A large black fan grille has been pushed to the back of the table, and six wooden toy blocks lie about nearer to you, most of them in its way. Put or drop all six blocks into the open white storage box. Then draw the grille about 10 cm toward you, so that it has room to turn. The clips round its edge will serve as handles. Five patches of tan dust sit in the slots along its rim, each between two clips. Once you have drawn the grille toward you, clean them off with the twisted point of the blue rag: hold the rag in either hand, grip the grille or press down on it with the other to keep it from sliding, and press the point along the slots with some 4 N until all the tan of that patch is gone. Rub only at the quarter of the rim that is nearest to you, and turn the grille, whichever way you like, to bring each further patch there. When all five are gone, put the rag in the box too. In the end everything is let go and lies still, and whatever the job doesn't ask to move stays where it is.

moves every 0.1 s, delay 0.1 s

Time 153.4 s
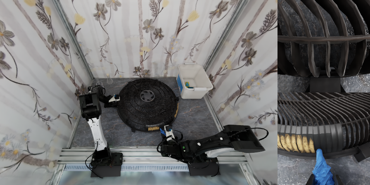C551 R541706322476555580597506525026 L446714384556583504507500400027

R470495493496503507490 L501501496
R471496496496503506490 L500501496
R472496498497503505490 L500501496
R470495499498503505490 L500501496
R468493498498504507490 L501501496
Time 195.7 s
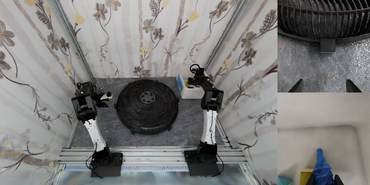C551 R626707451506575566600499492027 L433700380555583504508499400060

R500502499499501500518
R499498502
R499498502
R499498502
R498491498
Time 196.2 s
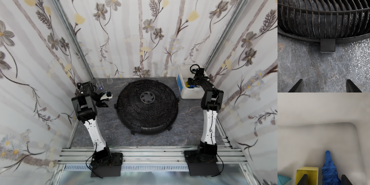C551 R627708450507576565600499491045 L433700380555583504508499400060

R498483495
R496467488502500500500
R495451480
R493430473504500500500
R496431484507500499500
R496416486511500499500
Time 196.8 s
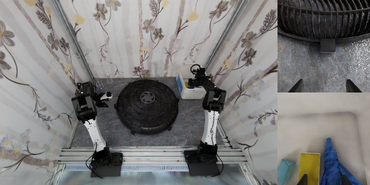C551 R625702442506580560600500491045 L433700380555583504508499400060

R494410485512500499500
R495429486509500499500
R493423483510500499500
R492423481509500499500
R491418476509499500500
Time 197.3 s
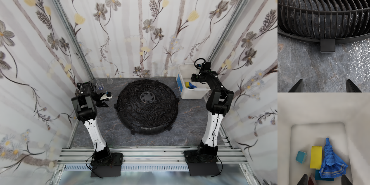C551 R624682437506577564600499491045 L433700380555583504508499400060

R492429482509499500500
R492433487510499499500
R493438490510500499500
R494448494509500499500
R494452496510500499500
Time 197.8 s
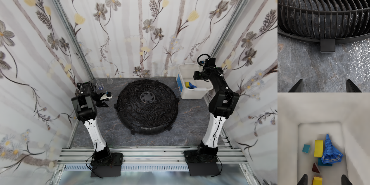C551 R623672431506577563600499491045 L433700380555583504508499400060

R494455499511500499500
R495456500511500499500
R495457501511500499500
R495458501511500499500
R496459501511500499500
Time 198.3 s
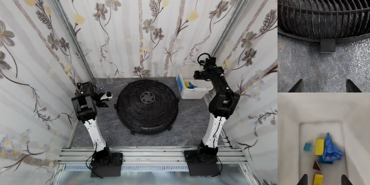C551 R622669430506577563600499491045 L433700380555583504508499400060

R498467502509500499500
R500481504506500500500
R501496504
R501507503
R501509502
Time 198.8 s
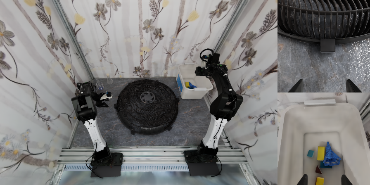C551 R621658431507570571600499491045 L433700380555583504508499400060

R501509501
R501509501
R501509501
R501509501
R501509501
R501509501
R501507501
R501505500
R501502499
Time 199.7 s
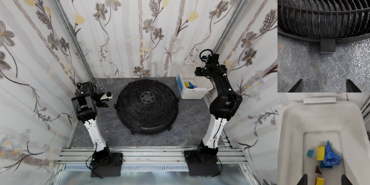C551 R621660431507571570600499491045 L433700380555583504508499400060

hold
hold
hold
hold
hold
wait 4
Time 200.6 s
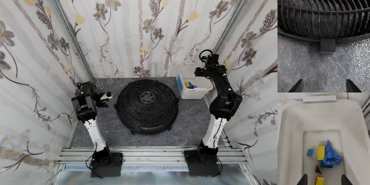C551 R621660431507571570600499491045 L433700380555583504508499400060

hold
hold
hold
hold
hold
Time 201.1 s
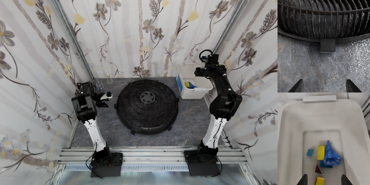C551 R621660431507572570600499491045 L433700380555583504508499400060

done
